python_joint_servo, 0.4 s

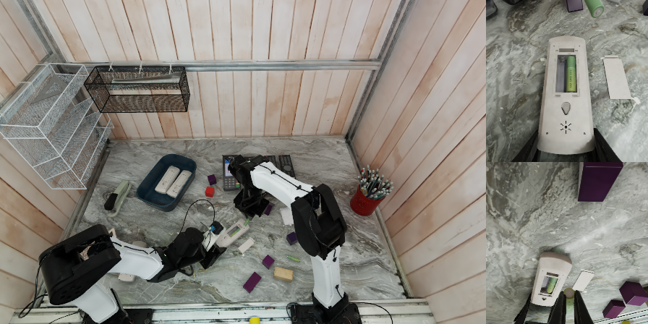R joints 33 113 91 -70 -5 66, 298 -92 78, -9 6 -99, -54 -84 -1, 9. L joints -52 95 24 32 -2 -2, 227 17 13, 50 -60 -63, -77 -64 0, 48. Camera -138 -68 891, 64 -1 -77, -2 -100 -1
right.servo_j([0.579, 1.978, 1.589, -1.214, -0.092, 1.149])
right.gripper.move(0.009)
left.servo_j([-0.913, 1.653, 0.419, 0.559, -0.037, -0.041])
left.gripper.move(0.048)

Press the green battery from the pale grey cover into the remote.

right.servo_j([0.719, 1.943, 1.571, -1.108, -0.038, 1.535])
right.gripper.move(0.002)
left.gripper.move(0.042)
